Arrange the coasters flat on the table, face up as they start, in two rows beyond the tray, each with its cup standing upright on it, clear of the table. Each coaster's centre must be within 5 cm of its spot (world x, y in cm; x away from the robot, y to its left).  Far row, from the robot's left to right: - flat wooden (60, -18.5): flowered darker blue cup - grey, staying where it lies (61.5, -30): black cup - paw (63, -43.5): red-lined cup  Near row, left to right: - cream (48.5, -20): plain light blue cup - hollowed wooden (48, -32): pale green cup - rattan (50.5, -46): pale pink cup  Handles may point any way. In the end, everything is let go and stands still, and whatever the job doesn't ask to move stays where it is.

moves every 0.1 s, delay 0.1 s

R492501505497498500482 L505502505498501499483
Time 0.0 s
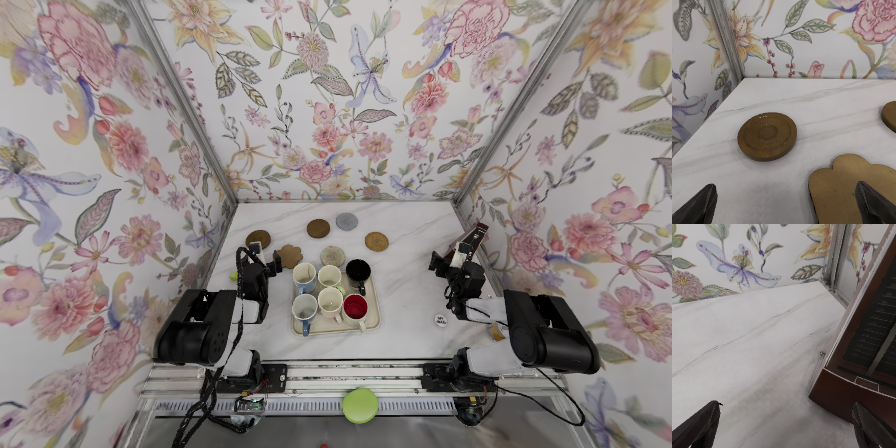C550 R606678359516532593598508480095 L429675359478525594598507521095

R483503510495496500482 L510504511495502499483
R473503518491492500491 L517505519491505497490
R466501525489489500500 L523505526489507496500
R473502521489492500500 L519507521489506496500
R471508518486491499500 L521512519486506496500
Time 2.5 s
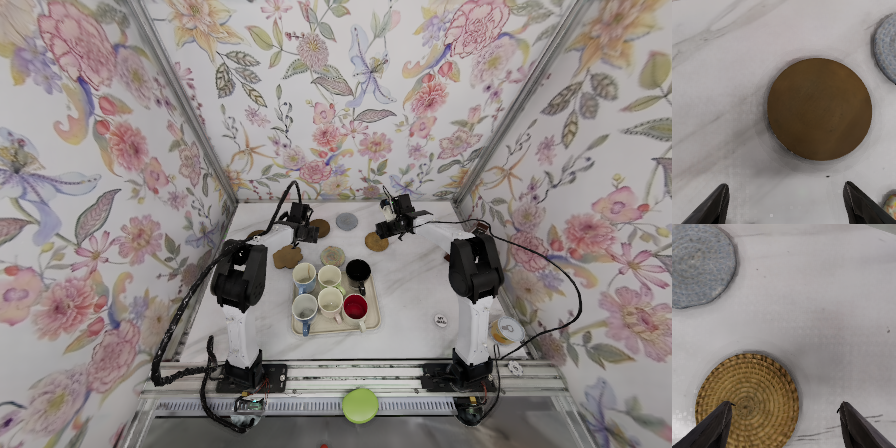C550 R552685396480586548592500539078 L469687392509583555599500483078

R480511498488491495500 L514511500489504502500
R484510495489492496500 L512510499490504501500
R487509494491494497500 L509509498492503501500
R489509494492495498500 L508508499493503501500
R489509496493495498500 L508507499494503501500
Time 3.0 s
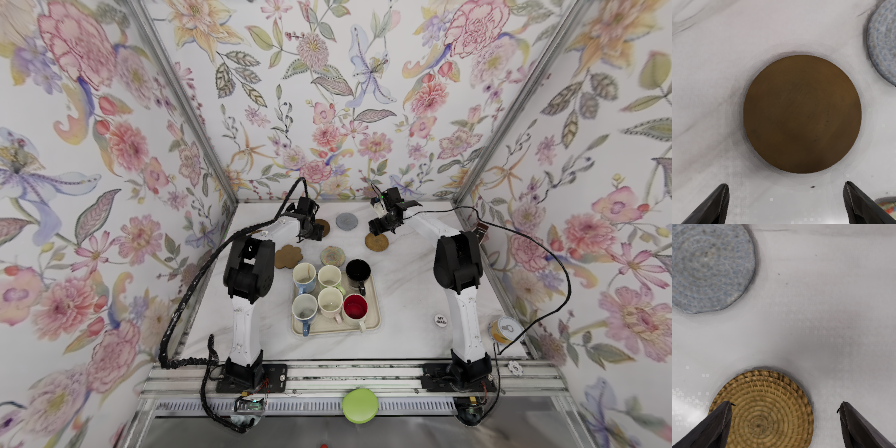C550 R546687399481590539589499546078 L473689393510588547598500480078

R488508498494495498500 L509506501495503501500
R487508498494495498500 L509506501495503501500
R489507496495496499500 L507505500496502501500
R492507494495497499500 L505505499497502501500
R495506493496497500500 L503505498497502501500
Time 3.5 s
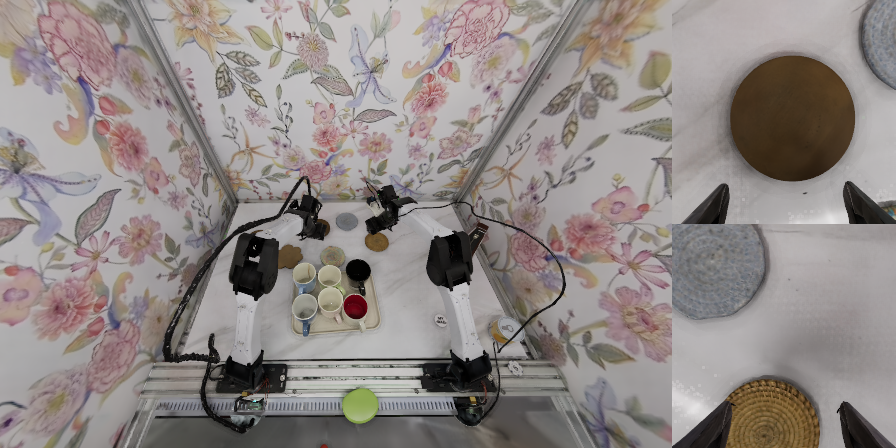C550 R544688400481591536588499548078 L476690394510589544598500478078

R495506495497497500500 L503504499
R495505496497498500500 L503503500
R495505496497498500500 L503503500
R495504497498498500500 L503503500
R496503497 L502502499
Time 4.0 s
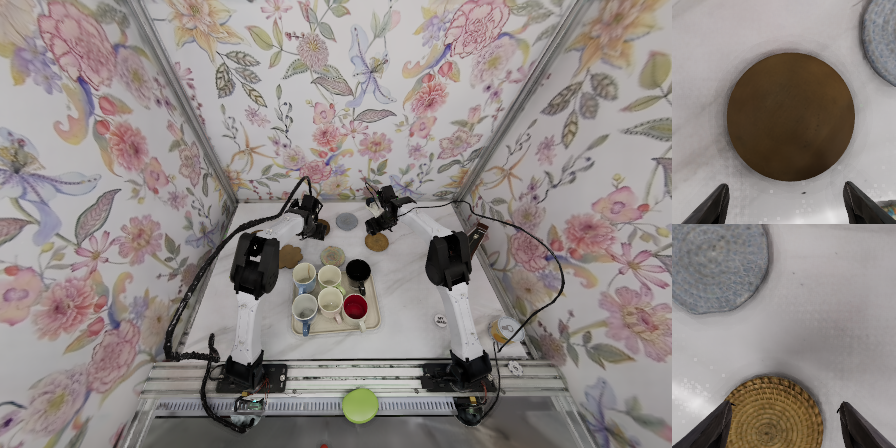C550 R543689399481592534587500549078 L476690394510590542597500478078

R497501498
hold
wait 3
R497504503 L500502499
R493509507 L500505499
R489516510 L500510499
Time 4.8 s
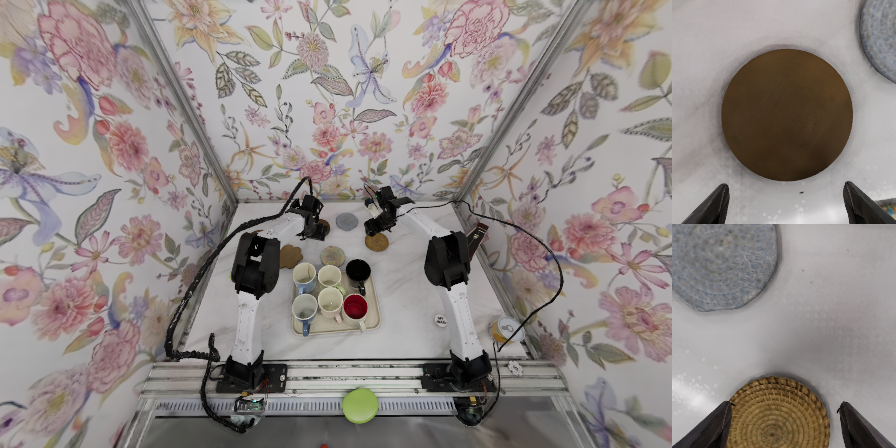C550 R542690399481592533586500550078 L476691394510590542597500477078

R486520509 L500515499
R490522505 L501520498
R495522504 L500524497
R499517505 L500524497
R501516505501503501500 L500521499
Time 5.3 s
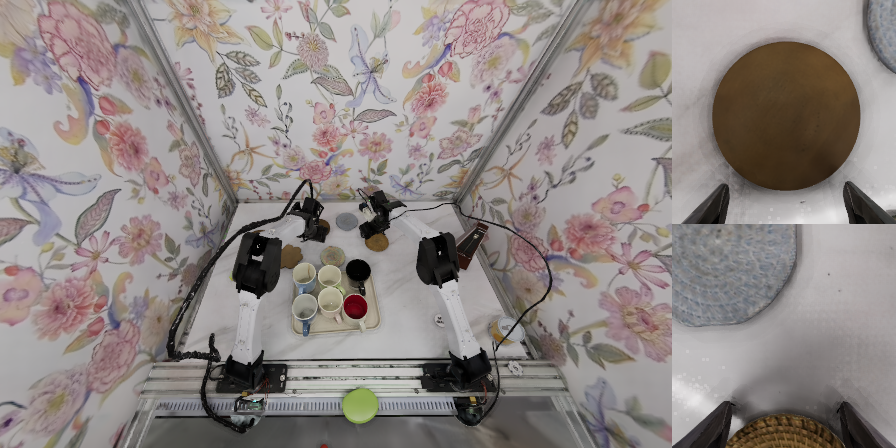C550 R538697401480593532585500552078 L477695394510590541597500477078

R504513500 L501517502
R506514495499503500500 L501514503
R511513486498503499500 L501515504
R516511479497503498500 L500513503
R521510471495503497500 L501514505
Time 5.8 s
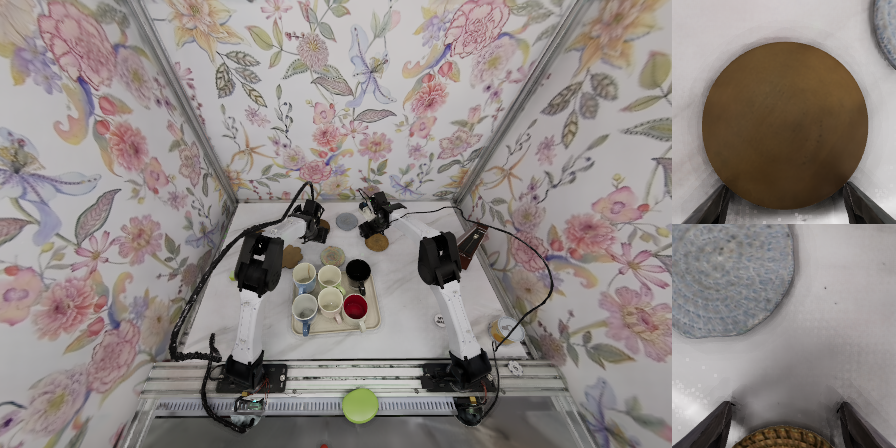C550 R537697402477590537586500552078 L477697396511589544597500476077

R525509465493502496500 L501513505
R527508462491502495500 L501514509
R527509461490502494500 L501513508496499500500
R530508462488502493500 L501514511496499500500
R532507461487502492500 L501516511496499501500
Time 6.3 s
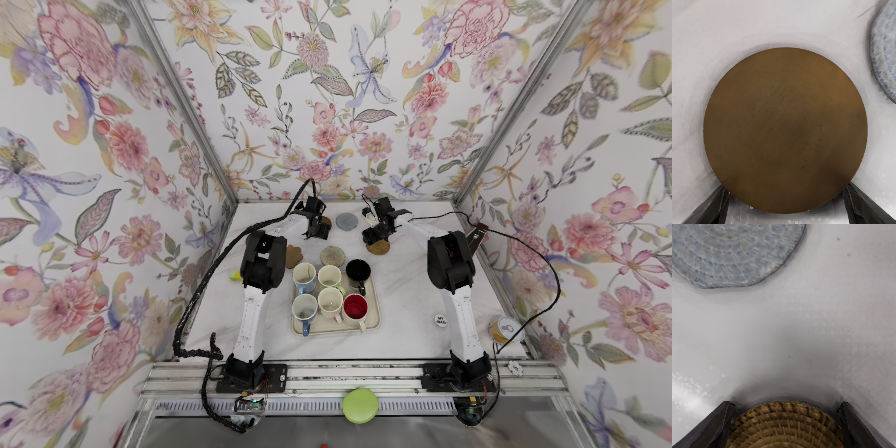C550 R541697392478592534585501553078 L479697402511588545597500476077

R534509460485503491500 L500517512495499501500
R535509459484503490500 L500519510495499501500
R530510465486503491500 L498520504494499501500
R530509466487504492500 L498522499494499501500
R530508467487504492500 L496521496494499501500
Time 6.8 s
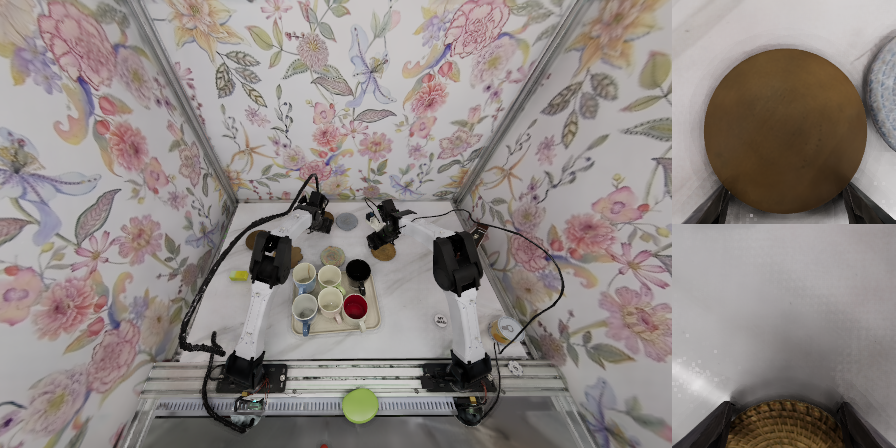C550 R545697386482595527584501554078 L482697409511588547597500476077

R531507466487504492500 L497523497494499501500
R530506468488504492500 L496522496494499501500
R526506471489504493500 L496522495494499501500
R525505473490504493500 L495523494493499501500
R524506475491504494500 L495523494493499501500
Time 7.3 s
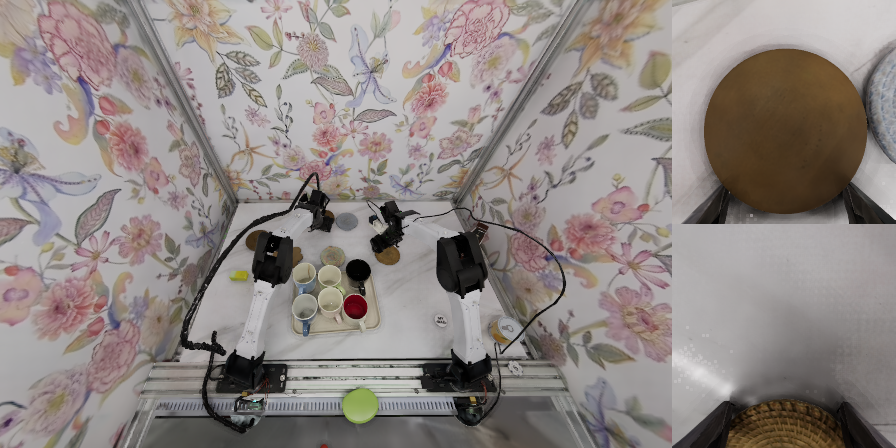C550 R549697381485597521584501554078 L482697411511588547597500476077

R525505474491504494500 L495522494494499501500
R526505474490503494500 L494521492494499501500
R524505475491503494500 L494521492494499501500
R522505478492503494500 L494521492494499501500
R520504479493504495500 L494521492494499501500
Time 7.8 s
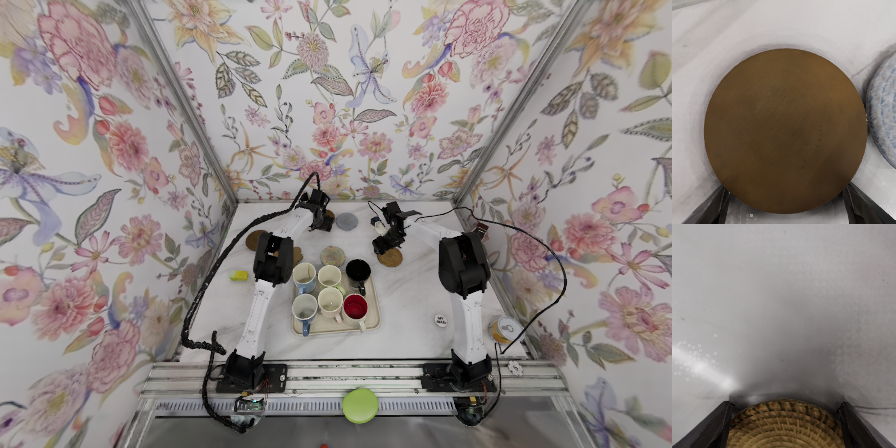C550 R551697378486597519584501554078 L483697412511588547597500476077

R519504481493504495500 L494521492494499501500
R519503481493504495500 L494521492494499501500
R500500500500500500500 L500500500500500500500
hold
hold
R504500500
R504500500
R503500499
R503500499
R502500499
R502500499
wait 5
R501494499 L499494500
R501489499 L500487500
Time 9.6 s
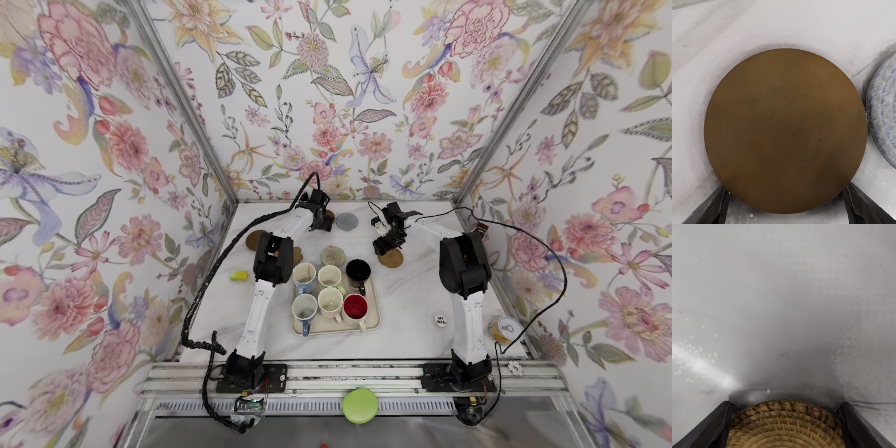C550 R552697378487598518584501554078 L483697412511588547597500476077

R500476500 L499473499
R499465503502502500500 L499458498
R502452503503508501500 L499440491501499499500
R506445499503515501500 L499430483501498499500
R514445493503519501500 L501438468496495501500
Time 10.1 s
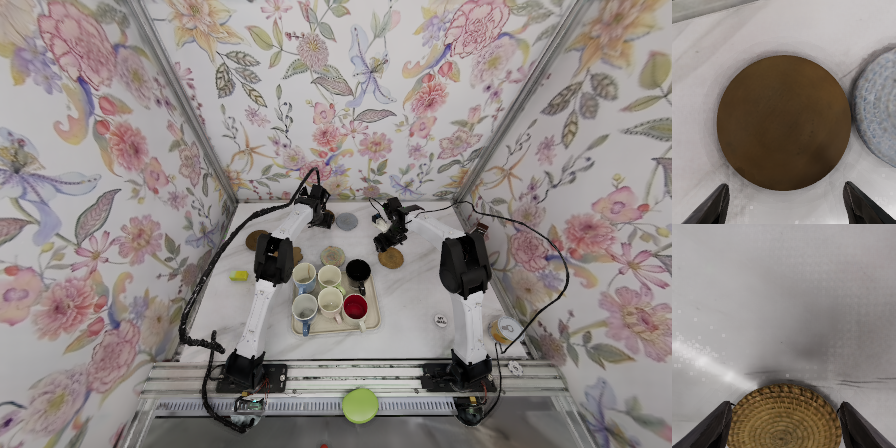C550 R552690377489598516587502550078 L482691409510590542597500475077

R520447490504521501500 L503437460494492501500
R521457490505518501500 L504438465496490500500
R521468491504515501500 L508448461495489501500
R519479490503512500500 L508459458492487501500
R515486492502509500500 L505466461493487502500
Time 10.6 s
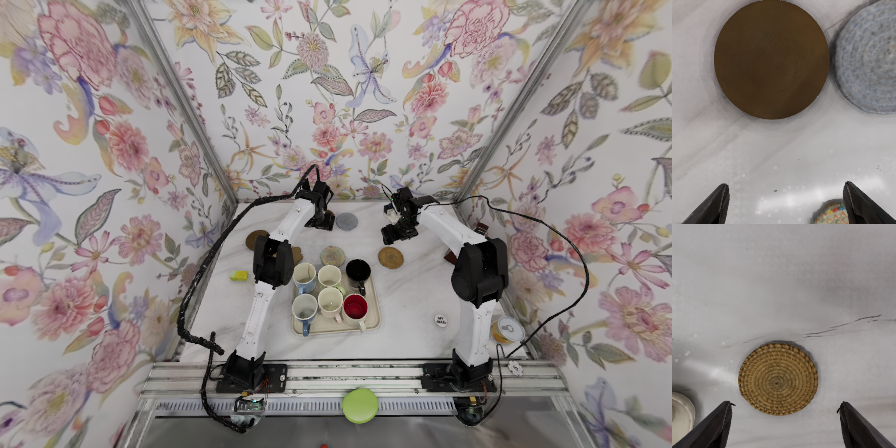C550 R559676374493598520595500532078 L484684395505596527599499484077

R509488495502507500500 L506470460492486501500
R504488498503504501500 L507472459492485501500
R502488500504503501500 L506471463493486501500
R502488501504502501500 L507475461492486500500
R502488501504502501500 L508479458490486500500
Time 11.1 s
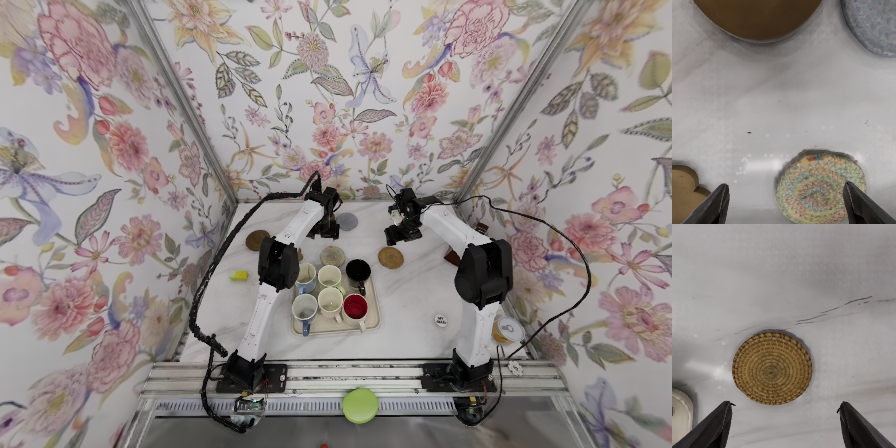C550 R561676373494598519596500529078 L488685381500599510600501497077

R501488501504502501500 L507480461492487499500
R501489501504502501500 L510483459491486498500
R501493502503501501500 L512485458490486498500
R501498502 L513483464492487497500
R500502503 L515485469492488497500
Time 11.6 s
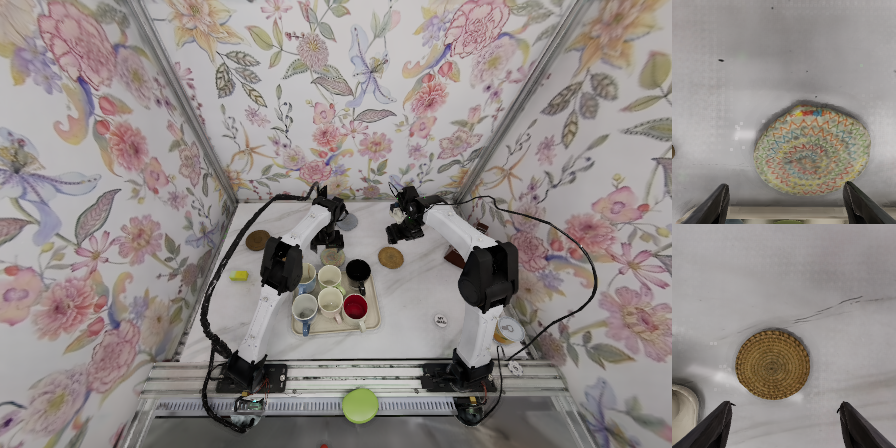C550 R561672372494597522596500527078 L492690366499600493599502511077

R499502502 L514485473493489496500
R499501502 L513486478494490497500
R499502501 L511489480494491498500
L509489482495492498500
L508491485496494499500
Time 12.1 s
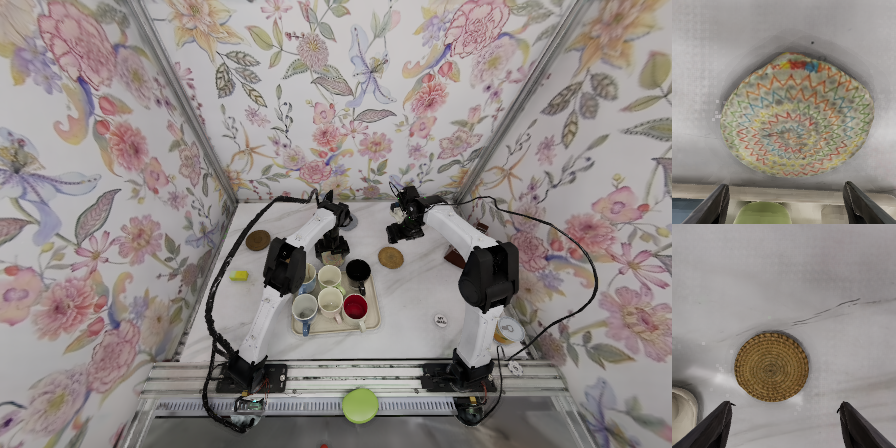C550 R561673373494597523596500527078 L497691360503599484598500521077

R499502499 L506493487496495500500
R499502499 L506494488497496500500
R499502499 L506496489497496500500
L506498489497496500500
L505499489496497501500
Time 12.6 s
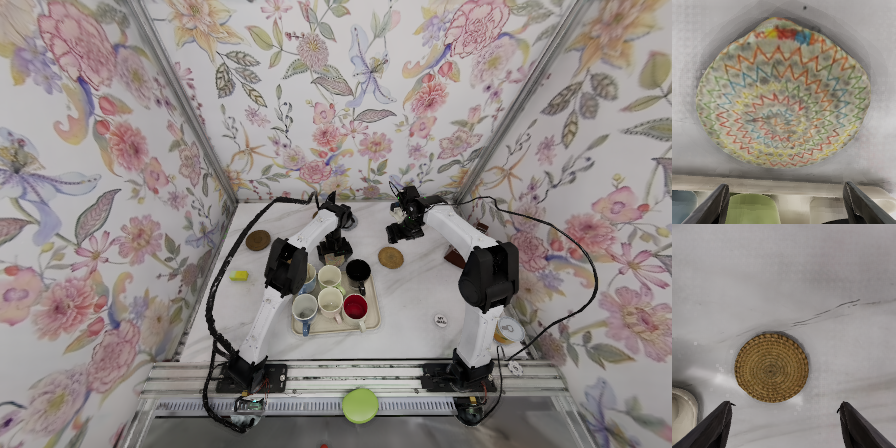C550 R561673373494597523596500527078 L500691358506598481597499525077

L503499491497497501500
L501497493498498501500
L500493495
L500492495
L500492495
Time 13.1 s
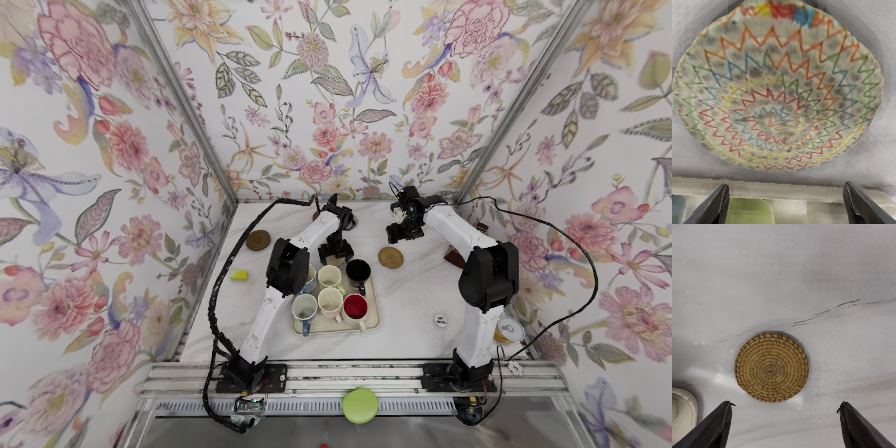C550 R561673373494597523596500527078 L501693357506598479596500526077

L499492496
L499492496
L499492496
L499493497
L499493498
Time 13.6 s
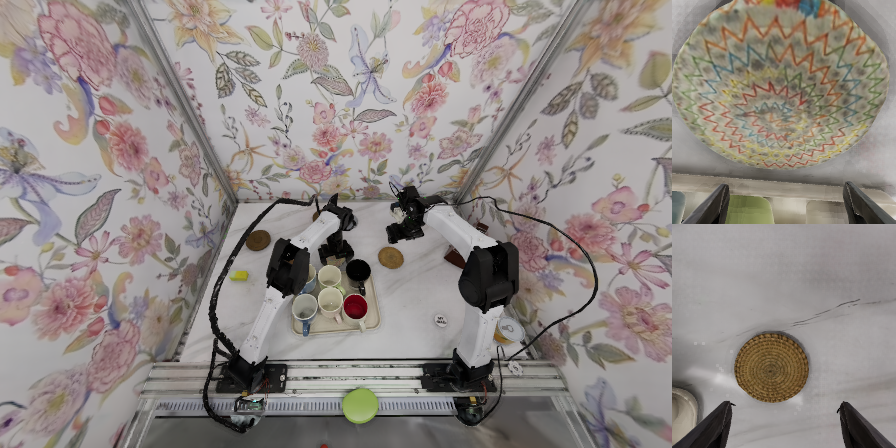C550 R561673373494597523596500527078 L501693355505597478596501527077

L499493500
L500492501
L500492502
L501493502
L501496502
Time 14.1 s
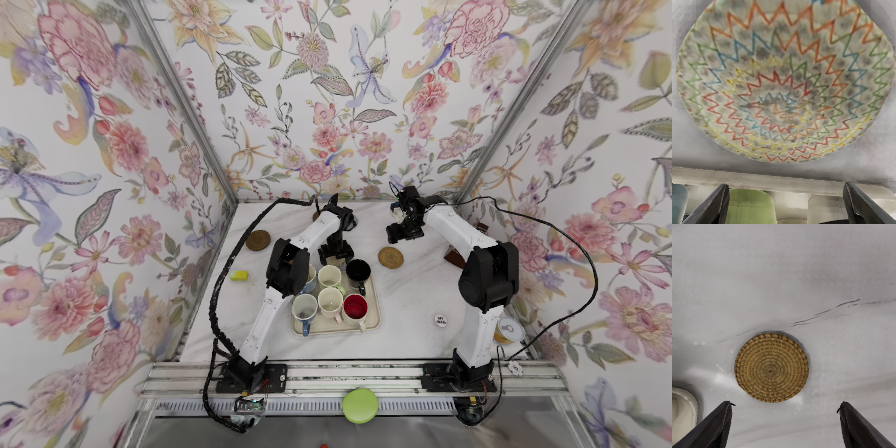C550 R561673373494597523596500527078 L501691355506597478596501527077

hold
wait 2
L500507501
L500514501
L500524502
L500530503
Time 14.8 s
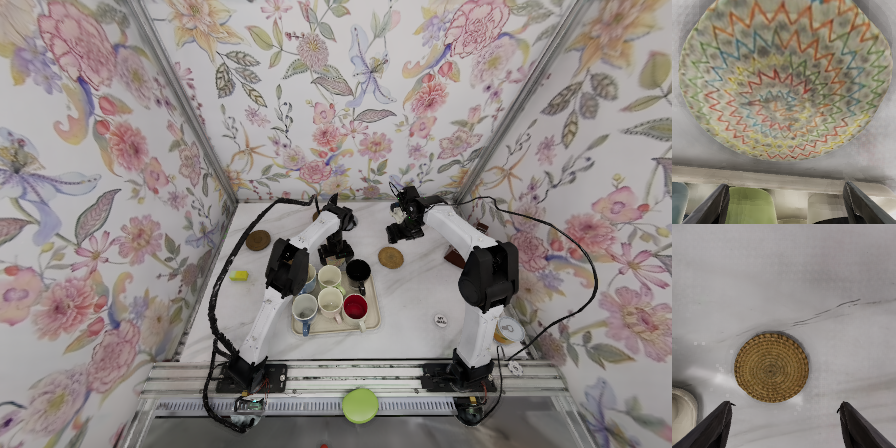C550 R561673373494597523596500527078 L501693354505597477596502527077

L501527505
L501524506
L501518508
L500516511
L499515516502499500500
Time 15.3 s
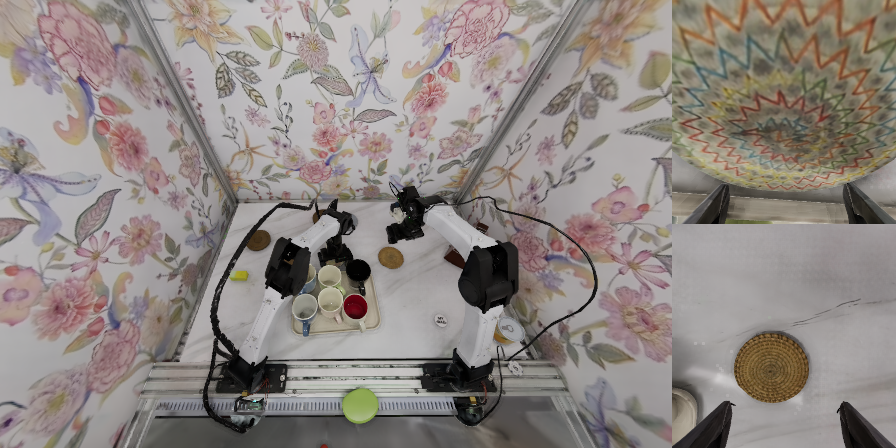C550 R561673373494597523596500527078 L500697354505597477596501527077

L499513522504498500500
L496516524507491503500
L492521522510485506500
L491524521511480508500
L491519522513478508500
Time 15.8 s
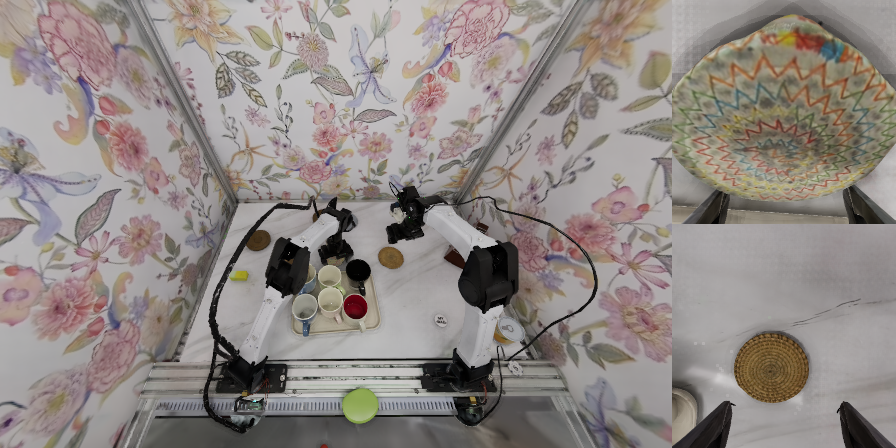C550 R561673373494597523596500527078 L501697360507599486593499537077

L489518526513476509500
L486517528513475510500
L481516532512475510500
L476517533512475511500
L470517534510479510500
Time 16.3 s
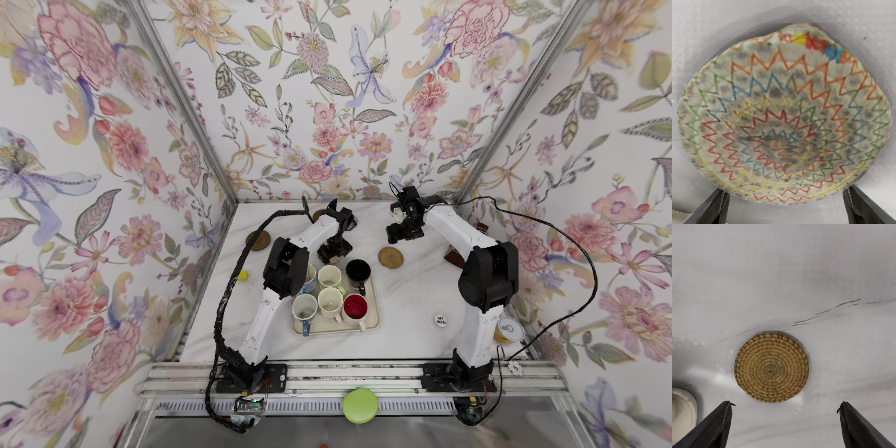C550 R561673373494597523596500527078 L498697366501600500580500560077

L466518534508484509500
L466520534507490509500
L466522533507494510500
L467523531508497512500
L466525531509499513500
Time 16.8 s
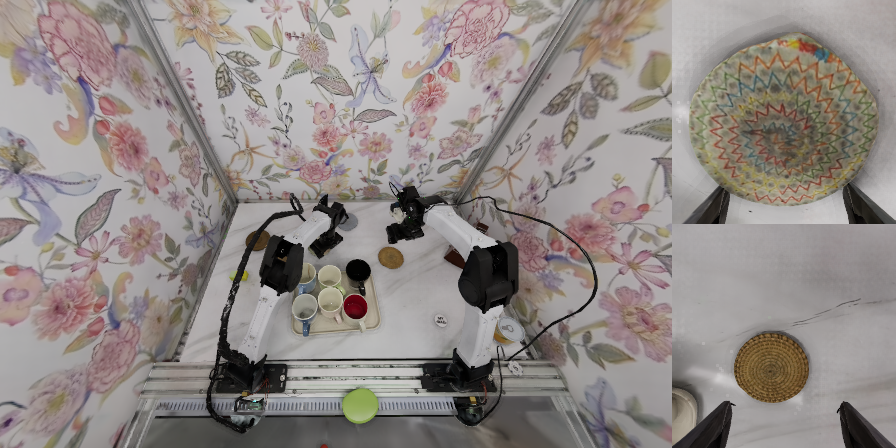C550 R561673373494597523596500527078 L488697376493599509570499571077

L464526531510500514500
L463525530509500514500
L469523522506500512500
L470521520505500511500
L472523517504501510500
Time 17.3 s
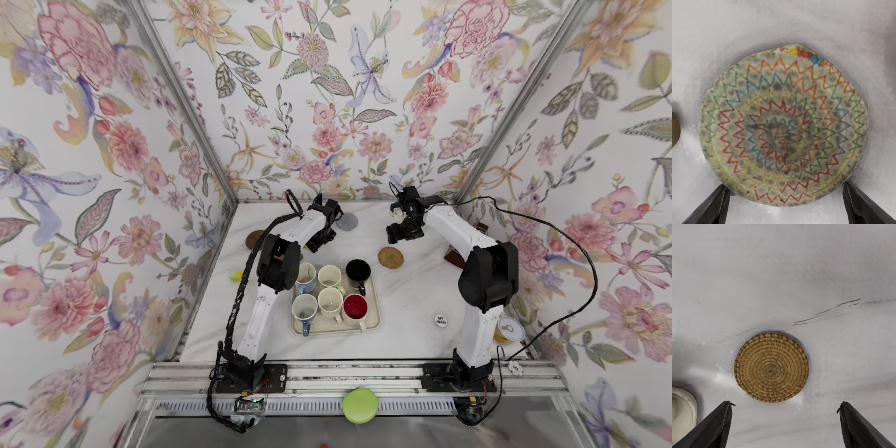C550 R561673373494597522596500527078 L479697385483597519569498572077

L475525516503501510500
L478527514502501509500
L479526512501500508500
L480528511501500508500
L481529510501500508500
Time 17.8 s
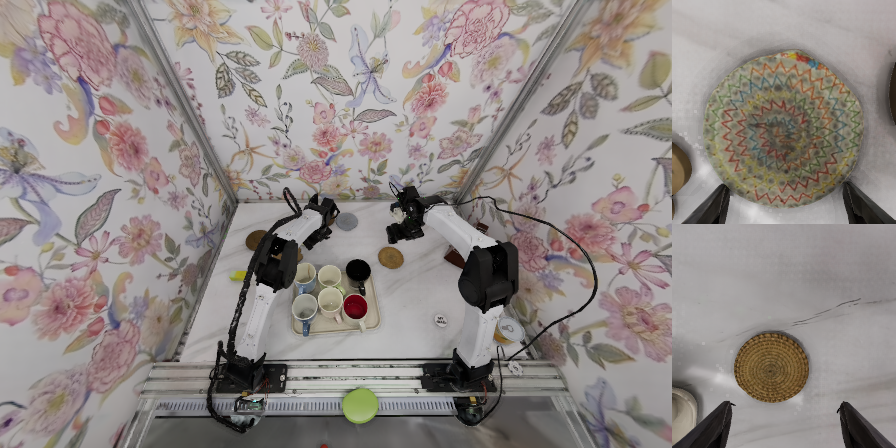C550 R561673373494597522596500527078 L475697389478595524570497572077

L481531510501501508500
L481530509501500508500
L481531509500500507500
L483531507499500506500
L483533505498500505500
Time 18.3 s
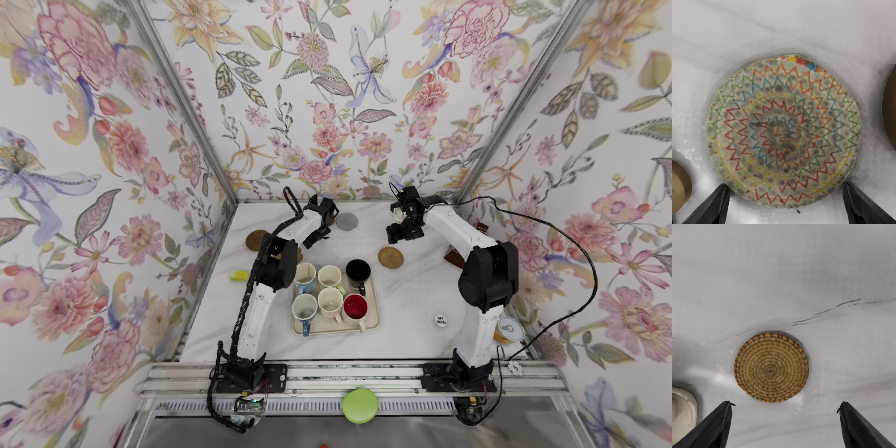C550 R561673373494597522596500527078 L473697391475593528571497571077

L485535504498499505500
L486534503497499505500
L500500500500500500500
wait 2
L499501502
L499501502
L500501502
L500501502
L500501502
L500501502
L500501502
hold
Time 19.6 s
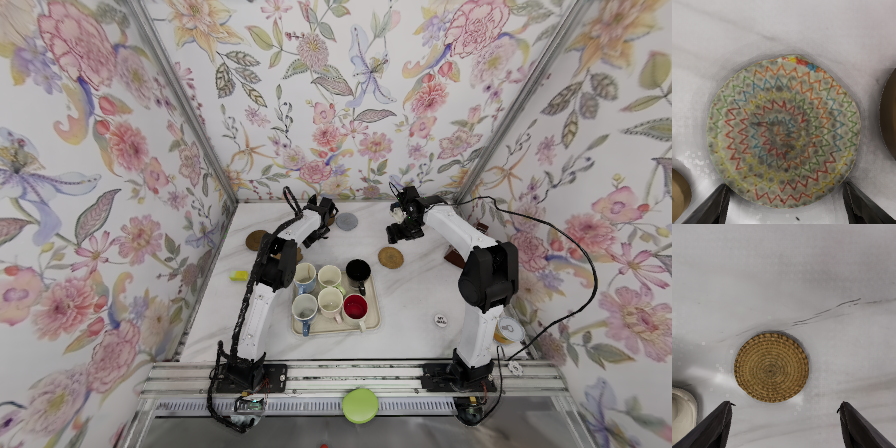C550 R561673373494597522596500527078 L473697391475592529571497571077

L499501501
L499501501
L499501501
L499501501
L499501501
L499501501
L499501501
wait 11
L499494500
L500487500499500502500
L499473500499501502500
L499463498498503502500
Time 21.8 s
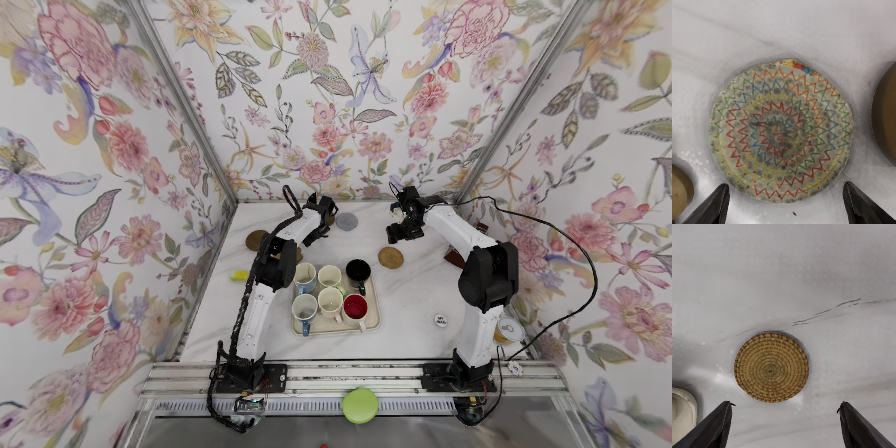C550 R561673373494597522596500527078 L473692393475592531571495571077

L496466491494510502500
L494470487492517503500
L490475484491523502500
L491470484492527500500
L490466484494529498500
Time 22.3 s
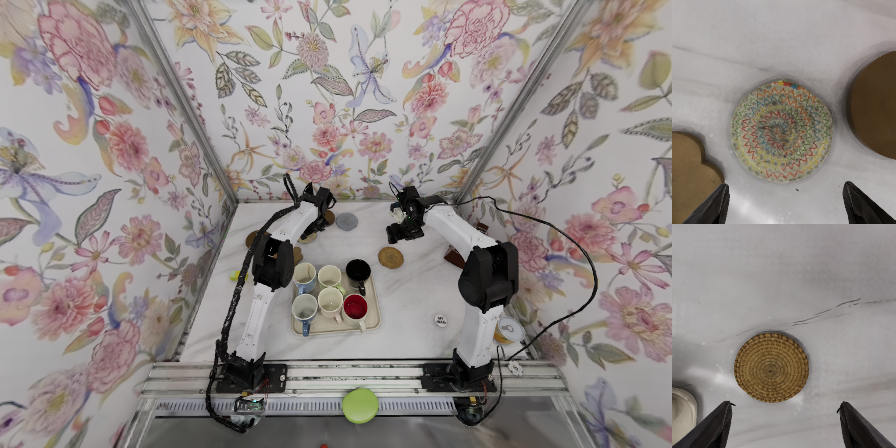C550 R561673373494597522596500527078 L470684392477593529582502558077

L490468484495531497500
L490476484495532496500
L490482485495532496500
L490486486496532496500
L491487486497533495500
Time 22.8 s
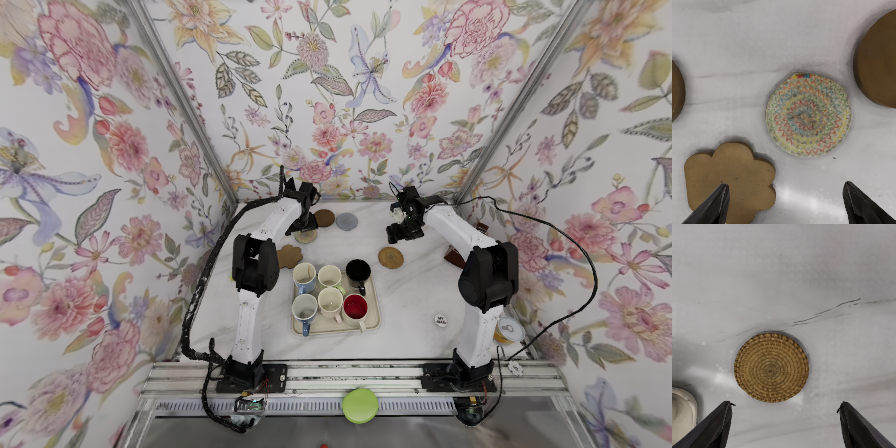C550 R561673373494597522596500527078 L461677386487596526596505528077

L492487485498533495500
L492487486499533495500
L492488486499533495500
L492489486499533496500
L492491485498533496500
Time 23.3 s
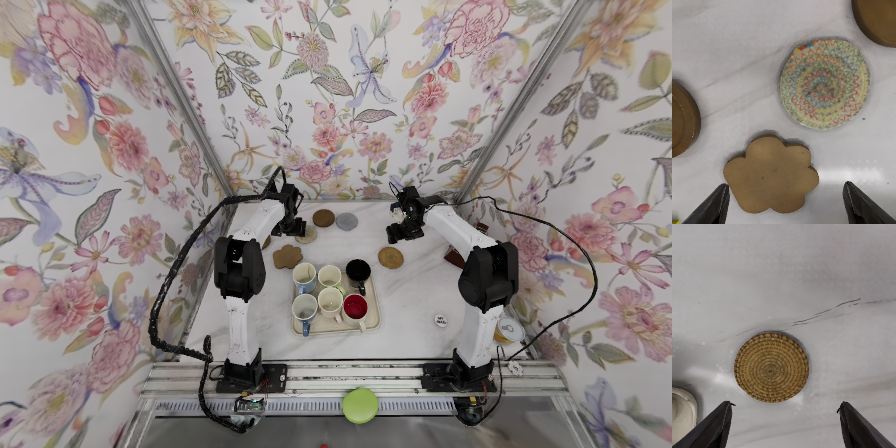C550 R561673373494597522596500527078 L453677380498598522600504493077

L492492484498533496500
L493493482498533496500
L492495479497533497500
L493496478497533497500
L493497479497533497500
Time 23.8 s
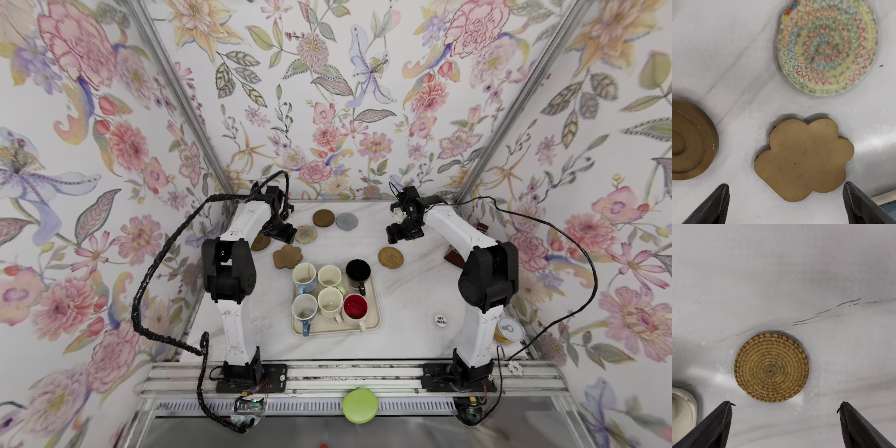C550 R561673373494597522596500527078 L445678376504599516591503459077

L493500479497533497500
L494501479497533497500
L494504479497533497500
L495504481498533497500
L496507482498533498500
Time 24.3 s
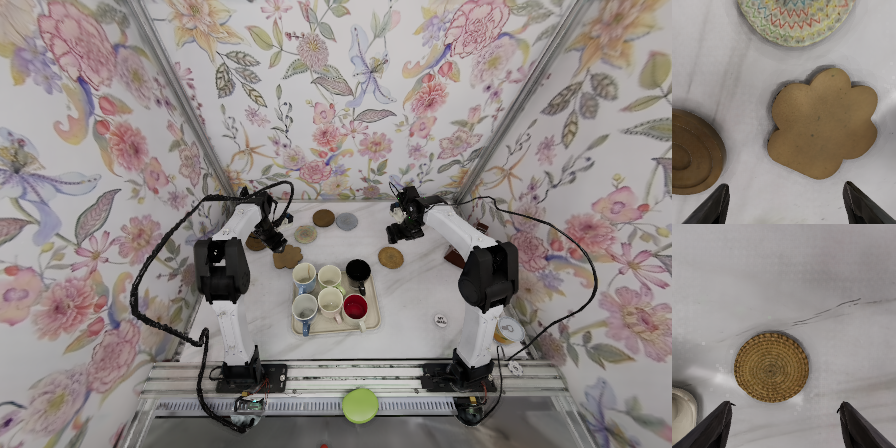C550 R561673373494597522596500527078 L438682370507599508571501430077

L497508483498532498500
L502504487499524497500
L503505490499522497500
L502506491499520497500
L502509491499519497500
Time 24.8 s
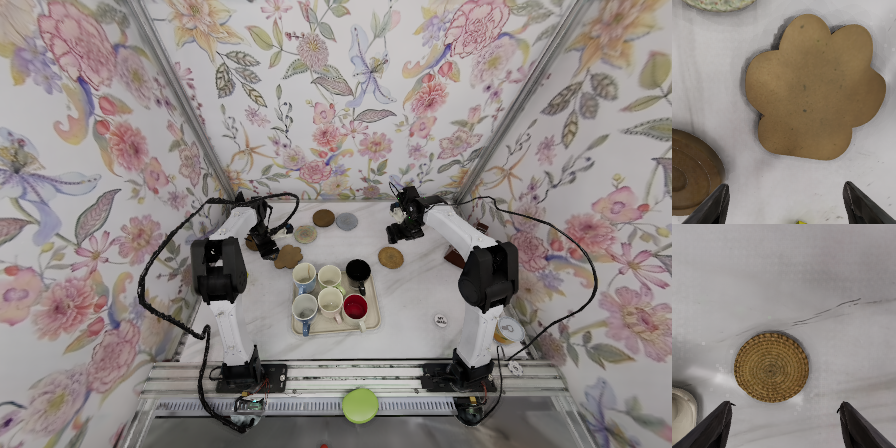C550 R561673373494597522596500527078 L435686367507600504547500412077

L502508492499515497500
L503508493499512497500
L503508493499510497500
L503510493498510497500
L502511492498509498500
